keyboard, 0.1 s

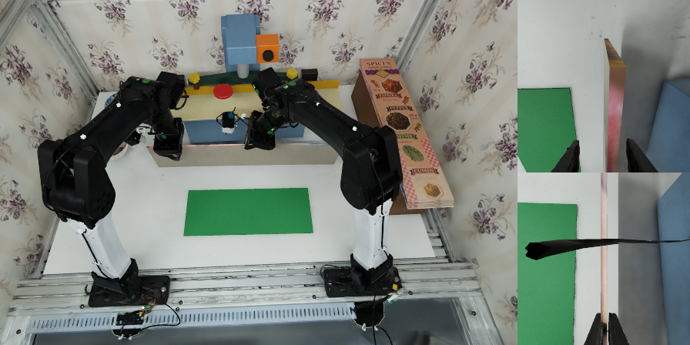R -30 681 501, -50 86 4, -2 -6 100, 4. L -236 694 490, 1 100 8, -4 -7 100, 39. Camera 840, 0 86 52, 100 0 0

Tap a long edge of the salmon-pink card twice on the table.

R> x4
